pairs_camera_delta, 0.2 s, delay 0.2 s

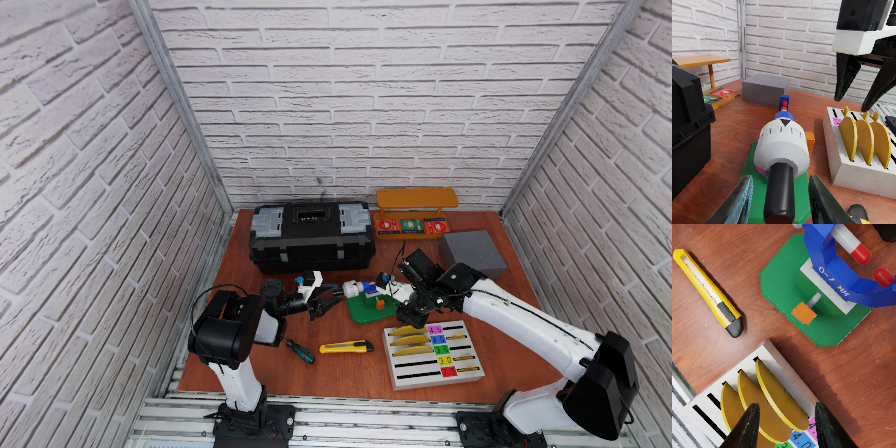R 182 235 767, -22 49 84, 53 -66 53, 38. L -1 199 827, 96 -19 20, 28 65 -70, 39. Camera 894, -2 -65 -76

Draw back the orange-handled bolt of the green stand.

R: position x=-20 y=-14 z=+16 rotation rx=+7.1 ry=+10.9 rz=+21.2 grip=+2 | L: grip=+1
